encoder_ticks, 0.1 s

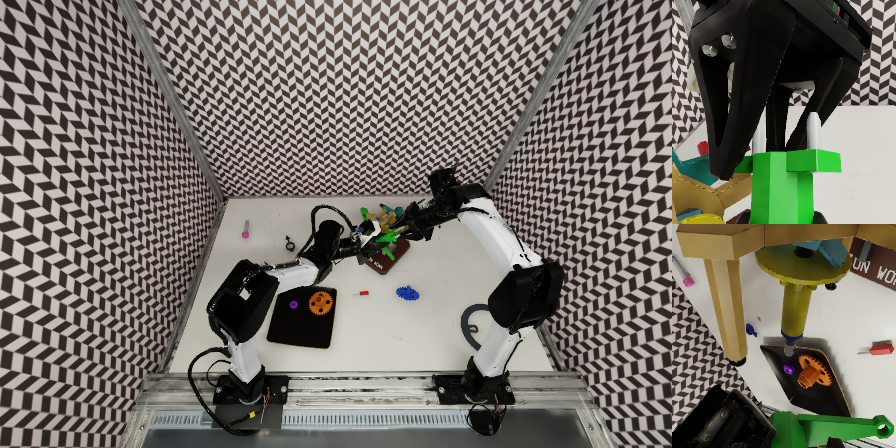R joints 12 104 102 -67 -40 49, 376 -113 229, 13 67 -73, -46 -61 -65, 33. L joints -36 104 59 40 38 13, 353 -73 216, 28 -96 -8, -95 -27 -16, 26. Camera -120 56 881, 63 1 -78, 0 -100 -2
2180,3232,3207,1287,1589,2608,33,1643,3230,2719,2500,2475,2199,26

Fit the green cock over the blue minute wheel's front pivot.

2169,3232,3227,1252,1584,2595,33,1643,3230,2719,2500,2475,2199,0
